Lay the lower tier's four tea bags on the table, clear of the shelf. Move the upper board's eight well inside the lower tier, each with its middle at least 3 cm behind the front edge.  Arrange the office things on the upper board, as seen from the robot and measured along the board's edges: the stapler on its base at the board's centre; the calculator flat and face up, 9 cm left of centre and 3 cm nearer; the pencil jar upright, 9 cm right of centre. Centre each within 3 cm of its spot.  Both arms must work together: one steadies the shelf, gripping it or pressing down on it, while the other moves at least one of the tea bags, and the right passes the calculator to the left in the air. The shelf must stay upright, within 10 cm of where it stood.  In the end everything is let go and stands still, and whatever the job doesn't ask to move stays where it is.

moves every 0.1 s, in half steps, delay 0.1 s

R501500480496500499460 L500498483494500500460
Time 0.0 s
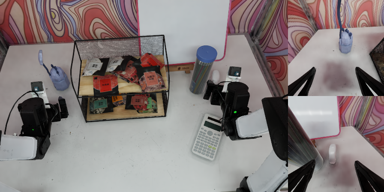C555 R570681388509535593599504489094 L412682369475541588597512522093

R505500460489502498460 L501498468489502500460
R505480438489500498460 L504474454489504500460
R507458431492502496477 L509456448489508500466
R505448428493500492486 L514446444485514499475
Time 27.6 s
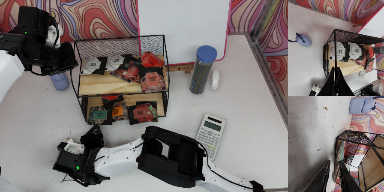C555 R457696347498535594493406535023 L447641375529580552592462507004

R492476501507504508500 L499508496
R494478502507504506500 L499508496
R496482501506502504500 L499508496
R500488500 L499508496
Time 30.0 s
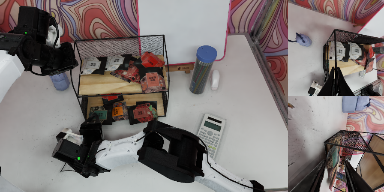C555 R456692355498530595497405530045 L447641375529580552592462507004

R497510522 L499508496
R497510514 L499508496
R492510507 L499508496
R490510502 L499508496
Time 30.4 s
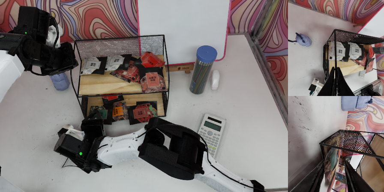C555 R457692358499530595497405530045 L447641375529580552592462507004

R492512501 L499508496
R490510502 L499508496
R490510502 L499508496
R492510501 L499508496
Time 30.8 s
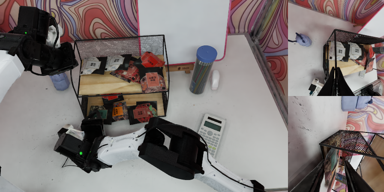C555 R457692358499531595497405531045 L447641375529580552592462507004

R494508502 L499508496
R496506501 L499508496
R496506501 L499508496
R498504501 L499508496
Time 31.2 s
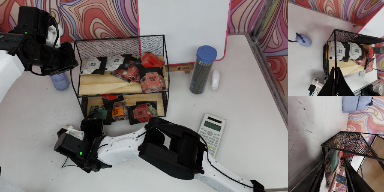C555 R456693358497532595498405532045 L447641375529580552592462507004

L499508496
L499508496
L499508496
L499508496
R501500502500502500460 L499508496
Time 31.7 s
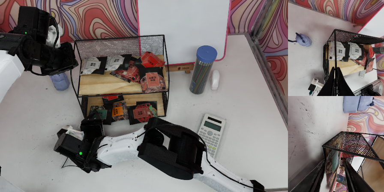C555 R456693358497532595497405532045 L447641375529580552592462507004

R501500502500502500460 L499508496
R502500499500502500475 L499508496
R506508498499500498495 L499508496
R508512497 L499508496
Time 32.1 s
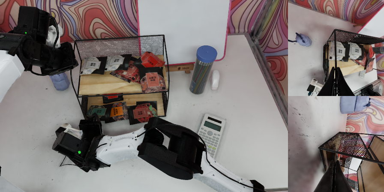C555 R455692358498531595499405531003 L447641375529580552592462507004

R508512497 L499508496
R508512497 L499508496
R508504497501500496498 L499508496
R508496499502500495498 L499508496
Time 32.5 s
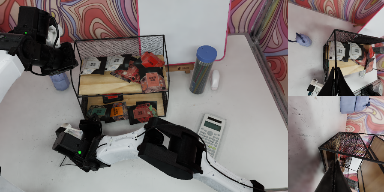C555 R455692358497531595500405531002 L447641375529580552592462507004

R508478497509502495498 L499508496
R509460495512502493498 L499508496
R516458479511502494498 L499508496
R521456465509504497498 L499508496
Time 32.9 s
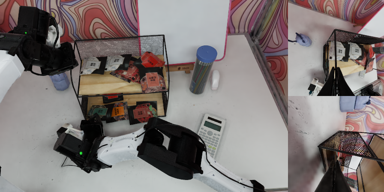C555 R457692358500528596498404528002 L447641375529580552592462507004

R521454430504502501498 L499508496
R519452399 L499508496
R496452384499488509498 L499508496
R478452382493476511498 L499508496
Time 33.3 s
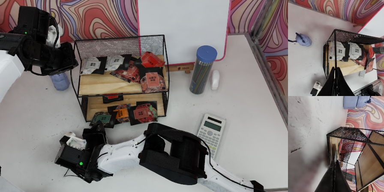C555 R459692346499529596493404528002 L447641375529580552592462507004

R466448408494462513498 L499508496
R457442430494452513498 L499508496
R445436450497438514498 L499508496
R430428460497428516498 L499508496
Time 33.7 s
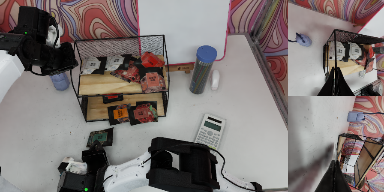C555 R459694332480535592483407532002 L447641375529580552592462507004

R416424456496416518498 L499508496
R409422450496406518498 L499508496
R412438451496408518498 L499508496
R419456453497412516498 L499508496
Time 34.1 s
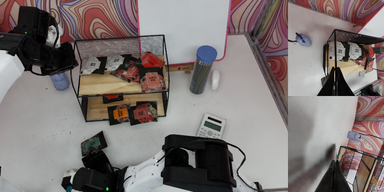C555 R453694326448542575471409530002 L447641375529580552592462507004

R438474463499438515498 L499508496
R455490470500460513498 L499508496
R468488476502476510498 L499508496
R476488481503484508498 L499508496
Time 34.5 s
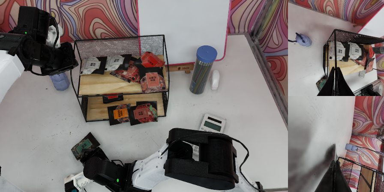C555 R449694324433541562469409527002 L447641375529580552592462507004

R482486485502488506498 L499508496
R484486487502490506498 L499508496
R487486488502492506498 L499508496
R488486490504492505498 L499508496
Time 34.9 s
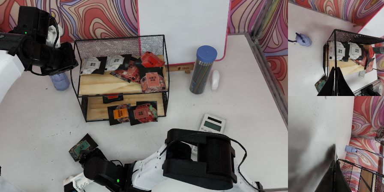C555 R448694324431541560469409526002 L447641375529580552592462507004

R488486491503494503498 L499508496
R490486495 L499508496
R492486496 L499508496
R493488498 L499508496
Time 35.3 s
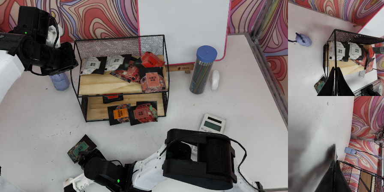C555 R447694323430541558468409525002 L447641375529580552592462507004

R496488499 L499508496
R496488501 L499508496
R496490501 L499508496
R496492501 L499508496
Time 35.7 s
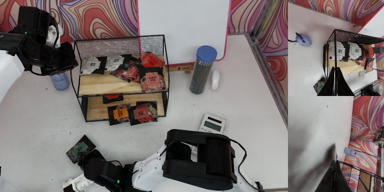C555 R447694322429540558468408524002 L447641375529580552592462507004

R497492503 L499508496
R497492503 L499508496
R497492503 L499508496
R499492503 L499508496
R499496503 L499508496
L499508496
L499508496
L499508496
L499508496
L499508496
R522488490498504501540 L499508496
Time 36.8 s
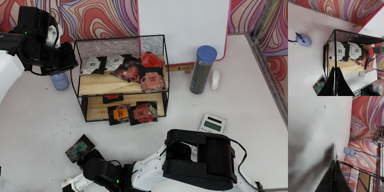C555 R446693322429539558469408524002 L447641375529580552592462507004

R544478480497508499540 L499508496
R565472474497514499530 L499508496
R577468476499518498505 L499508496
R572468516503534501500 L499508496
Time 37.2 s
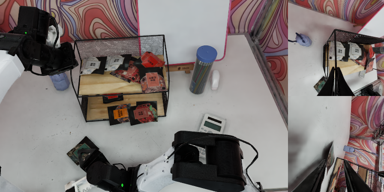C555 R452689318431539561471408525045 L447641375529580552592462507004

R569474554502548499500 L499508496
R577488589504566499500 L499508496
R586494607506578500500 L499508496
R602504616507580502500 L499508496
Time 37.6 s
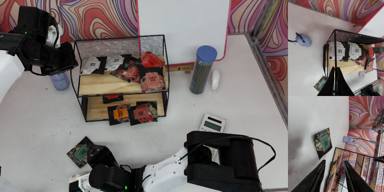C555 R460685327448536577479407529045 L447641375529580552592462507004

R613524612507578502500 L499508496
R606542593507566502500 L499508496
R589548580505554502500 L499508496
R557552558503534497500 L499508496
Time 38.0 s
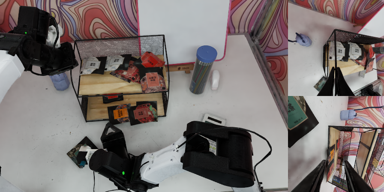C555 R473686343476531592494405531045 L447641375529580552592462507004

R535552543499518492500 L499508496
R518538525499508492500 L499508496
R509524514 L499508496
R507514506 L499508496
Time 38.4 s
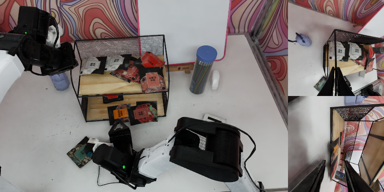C555 R477691348483532593494405531045 L447641375529580552592462507004

R506512504 L499508496
R506514504 L499508496
R506514504 L499508496
R506514504 L499508496
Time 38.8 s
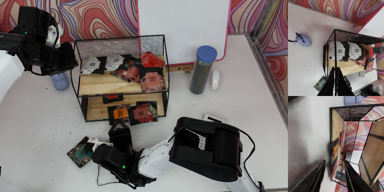C555 R477691348483532593494405531045 L447641375529580552592462507004

R506510504 L499508496
R505504502 L499508496
L499508496
L499508496
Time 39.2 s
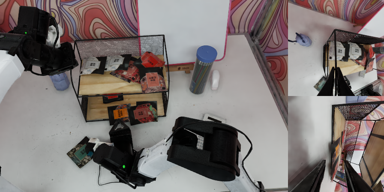C555 R477693348484532593493405531045 L447641375529580552592462507004

L499508496
R496502508500498500500 L499508496
R492504518500496500500 L499508496
R489504523 L499508496
R487506524 L499508496
R486502520499494503500 L499508496
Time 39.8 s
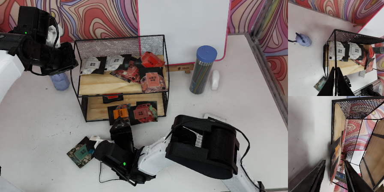C555 R478693352485532594492405531045 L447641375529580552592462507004

R485500518497494503500 L499508496
R485500518497494503500 L499508496
R483498519497494503500 L499508496
R483500519 L499508496
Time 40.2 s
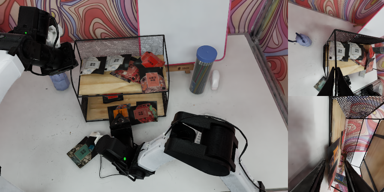C555 R477693355484532593492405531045 L447641375529580552592462507004

R485502518 L499508496
R490502519499498503500 L499508496
R494502517 L499508496
R493500509 L499508496
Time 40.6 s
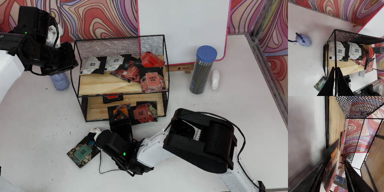C555 R477693358485532593492405531045 L447641375529580552592462507004

R492500503 L499508496
R489500500 L499508496
R489500498 L499508496
R489500498 L499508496
R491500499 L499508496
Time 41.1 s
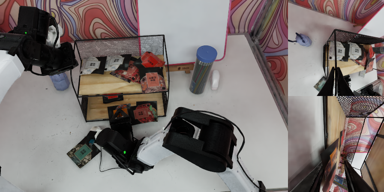C555 R477693359485532593492405532045 L447641375529580552592462507004

R491500499 L499508496
R493500498 L499508496
L499508496
L499508496
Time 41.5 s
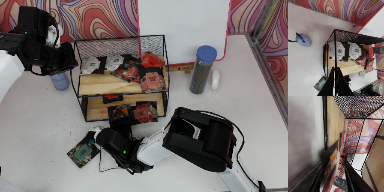C555 R476693359483533593493405532045 L447641375529580552592462507004

L499508496
L499508496
R500500500500502500460 L499508496
R500500500500502500460 L499508496
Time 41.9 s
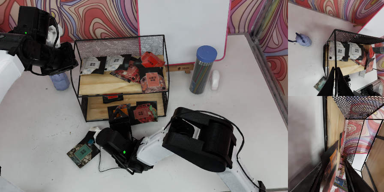C555 R476693359483533593493405532025 L447641375529580552592462507004

R502500499500502500475 L499508496
R506508498499502498495 L499508496
R508510497 L499508496
R508510497 L499508496
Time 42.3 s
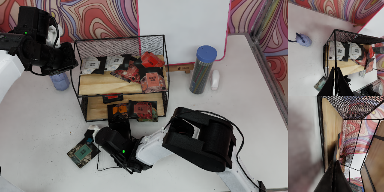C555 R475692360483531593495405531004 L447641375529580552592462507004

R508510499 L499508496
R510512498498502494497 L499508496
R511516496497504492497 L499508496
R497506491500504494497 L499508496
R483498487502504493497 L499508496
R487484475507506495497 L499508496
R494472462511504500497 L499508496
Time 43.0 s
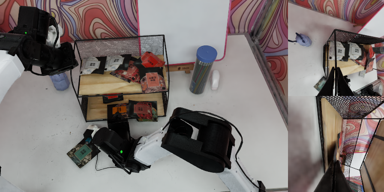C555 R474692359486531594494405530004 L447641375529580552592462507004

R511470436509504501497 L499508496
R524470421507504502497 L499508496
R534464390503502501497 L499508496
R537458367 L499508496
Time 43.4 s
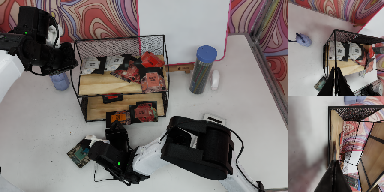C555 R476692347486529595491404528003 L447641375529580552592462507004

R523456349495494504497 L499508496
R513458344491488505497 L499508496
R511472351489486504497 L499508496
R505478357488486502497 L499508496
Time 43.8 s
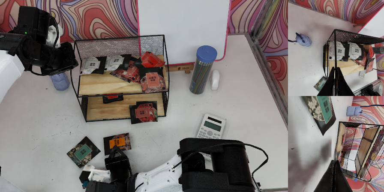C555 R476690320476535591486406532004 L447641375529580552592462507004

R502486384491490503497 L499508496
R500492408492494507497 L499508496
R504512452498498505497 L499508496
R503530480 L499508496
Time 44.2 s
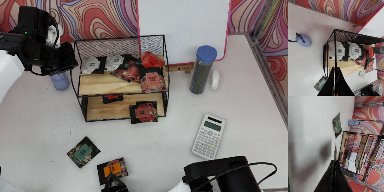C555 R474689301468538587486408536004 L447641375529580552592462507004

R504522499 L499508496
R501506502 L499508496
R498492501 L499508496
R498488501 L499508496
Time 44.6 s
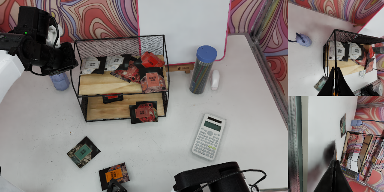C555 R475694301470539587484408536004 L447641375529580552592462507004

R498488501 L499508496
R498488501 L499508496
R498488501 L499508496
R498490501 L499508496
R498490501 L499508496
R498490501 L499508496
R499490503 L499508496
R499490503 L499508496
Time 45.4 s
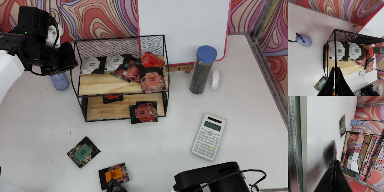C555 R475694301469538587485408535004 L447641375529580552592462507004

R500492500 L499508496
R500492500 L499508496
R500494500 L499508496
R500494500 L499508496
